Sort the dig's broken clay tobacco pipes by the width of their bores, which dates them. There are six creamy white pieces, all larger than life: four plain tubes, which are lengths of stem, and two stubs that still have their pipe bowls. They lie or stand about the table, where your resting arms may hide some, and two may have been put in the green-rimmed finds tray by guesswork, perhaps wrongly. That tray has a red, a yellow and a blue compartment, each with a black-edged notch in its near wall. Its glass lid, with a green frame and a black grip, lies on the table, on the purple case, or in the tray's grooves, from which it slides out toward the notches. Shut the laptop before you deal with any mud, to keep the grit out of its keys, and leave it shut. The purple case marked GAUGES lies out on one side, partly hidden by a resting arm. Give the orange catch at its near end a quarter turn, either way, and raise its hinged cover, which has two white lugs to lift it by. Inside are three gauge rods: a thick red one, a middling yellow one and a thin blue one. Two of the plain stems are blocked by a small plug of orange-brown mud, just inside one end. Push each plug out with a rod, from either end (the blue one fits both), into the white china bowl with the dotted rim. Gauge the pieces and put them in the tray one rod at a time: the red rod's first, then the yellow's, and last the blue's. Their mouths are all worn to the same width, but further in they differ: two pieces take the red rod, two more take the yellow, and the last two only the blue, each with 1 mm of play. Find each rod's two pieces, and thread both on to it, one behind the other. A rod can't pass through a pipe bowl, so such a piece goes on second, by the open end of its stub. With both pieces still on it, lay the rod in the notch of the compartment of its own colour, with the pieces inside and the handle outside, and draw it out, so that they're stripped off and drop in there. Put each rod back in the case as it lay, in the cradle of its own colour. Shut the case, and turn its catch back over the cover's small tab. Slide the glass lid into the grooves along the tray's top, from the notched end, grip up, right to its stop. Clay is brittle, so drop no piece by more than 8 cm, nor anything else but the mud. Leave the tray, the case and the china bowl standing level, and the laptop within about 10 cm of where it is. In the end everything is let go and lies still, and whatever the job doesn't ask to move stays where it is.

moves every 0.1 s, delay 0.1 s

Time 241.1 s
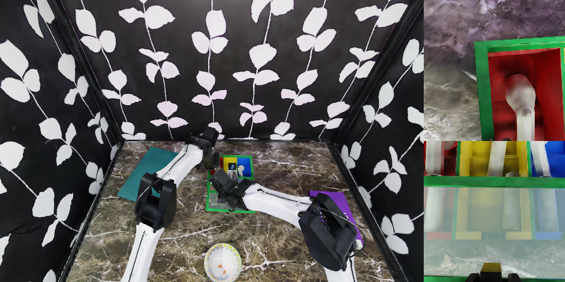C545 R517694360504579561600501493022 L495692390514593535599490488010

R498497477491499502500 L434448461503501499514
R499496470488498501500 L439444470507499497515
R501494466487497500500 L452440482512498496509
R500493472490497500500 L478446497514500495505
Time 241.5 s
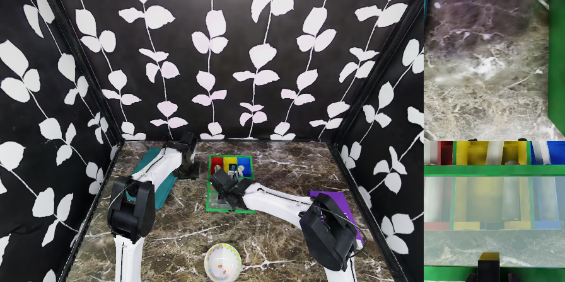C545 R517694357503583556600501492022 L472689374509597524599493491031

R500492479494498500500 L496456504513501495500
R499492487497498500478 L506463511513502496500
R499492490499498500478 L506465511512501496500
R499492492500498500492 L505465512512501496500
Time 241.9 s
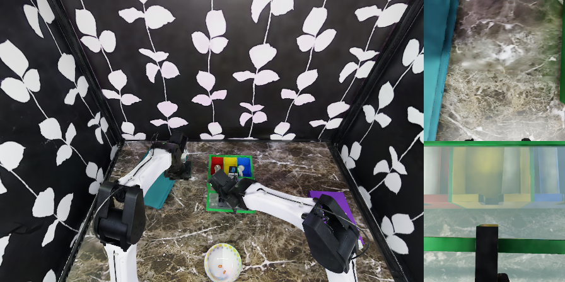C545 R517694353502586550600501493004 L468686372510596525599492492034

R500492493 L506465512512501496500
R500492494 L505466511512501497500
R500492497 L504470510511500497500
R499492501 L503478507508500498500
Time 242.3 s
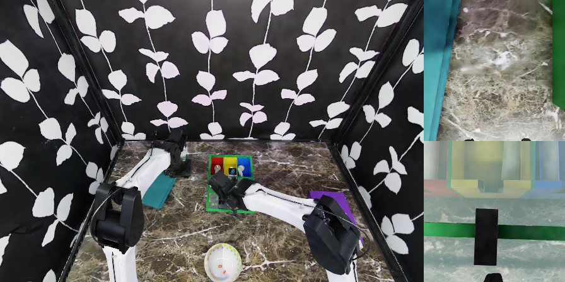C545 R517694350503588548600499495000 L468681373512594531599490491034

R499492504503501502500 L502491504503500499500
R497493512503500502500 L500501502
R498494518503499501500 L500504501
R498495527 L500504500
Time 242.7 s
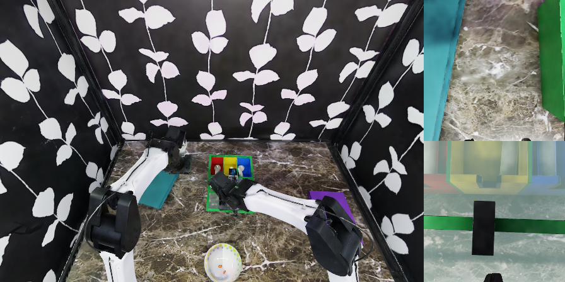C545 R517694350503588548600499495000 L469676375514592536599489490034

R497495534 L500505500
R498499541 L499506499
R500508542 L499506499
R501513542498499498500 L499507498
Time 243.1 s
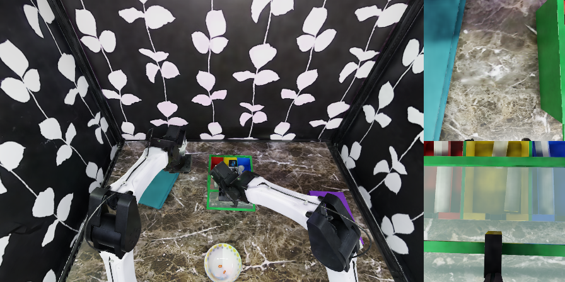C545 R516688358500586551600502496000 L469675375514592537599489490034

R503516543498499497500 L499507498
R505517541497499497500 L499504498
R504517539496499497500 L499502499
R503515536497499498500
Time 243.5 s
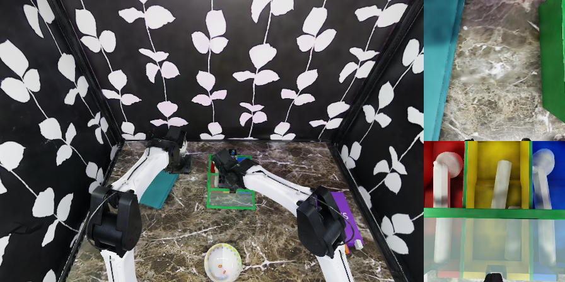C545 R517689371501586551600502495000 L469677375514593535599489490034

R502512533
R502512525
R501513521
R501514518498500498500
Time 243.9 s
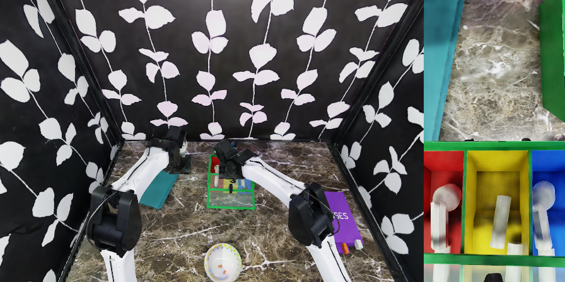C545 R517688380500586551600503495000 L469677375514593535599489490034

R502515518
R503516514
R503516510
R503516506
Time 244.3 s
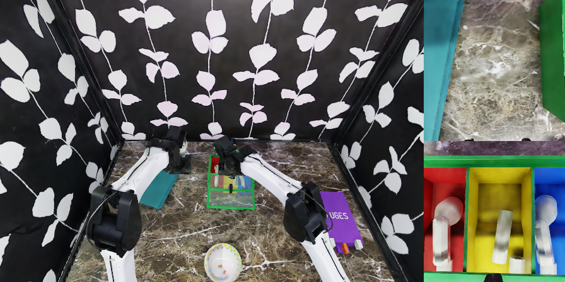C545 R517688384501586551600502495000 L469677375514593535599489490034

R501514506
R501514507
R501514507
R501510499
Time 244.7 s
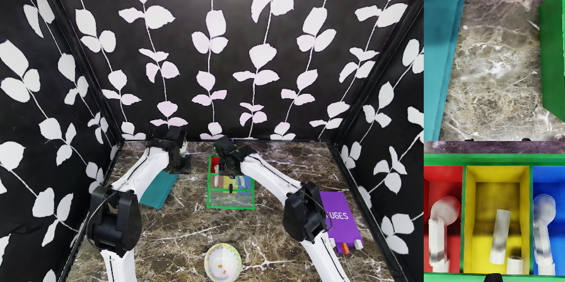C545 R517689384501586550600501495000 L469677375514593535599489490034

R501503490
R501488485500500500514
R502473483500500500509
R502454486500500500521
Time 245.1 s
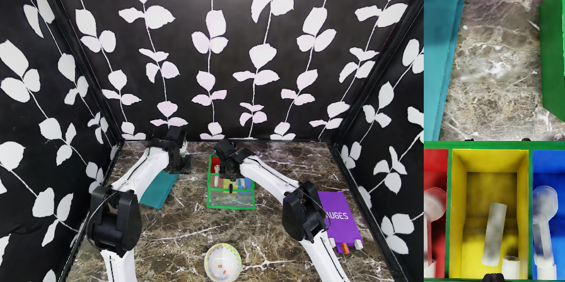C545 R519693383503588548600499495007 L469677375514593535599489490034

R501442488501500500513
R497434495504501503519
R497442498504501503511
R500469494501501500506
